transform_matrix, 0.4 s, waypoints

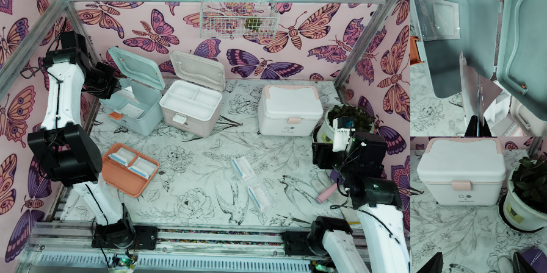R 242 -312 211, 82 0 -57, 1 -100 0, 69. L 426 355 260, 52 -25 -82, 74 -35 58, 1. Camera -161 37 842, 56 3 -83, 4 -100 -1
right matrix: 0.567 0.006 0.824 0.242 0.004 -1.000 0.004 -0.312 0.824 0.001 -0.567 0.211; gripper: 0.069
left matrix: 0.432 0.735 0.522 0.426 0.902 -0.352 -0.251 0.355 -0.001 0.579 -0.815 0.260; gripper: 0.001

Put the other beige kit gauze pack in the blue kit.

right matrix: 0.569 0.009 0.822 0.242 0.003 -1.000 0.010 -0.312 0.822 -0.003 -0.569 0.210; gripper: 0.070
left matrix: 0.435 0.732 0.524 0.445 0.900 -0.355 -0.252 0.350 0.001 0.582 -0.813 0.248; gripper: 0.000
